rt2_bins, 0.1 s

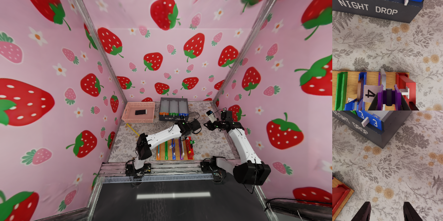R 290 -275 204, 56 32 -76, 50 -87 0, 45. L 228 -58 204, 48 -10 -87, 2 -99 12, 22. Camera -119 87 893, 63 -2 -77, -3 -100 0

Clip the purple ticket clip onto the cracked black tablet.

0 128 128 128 128 128 128 130 128 128 127 128 128 128 214
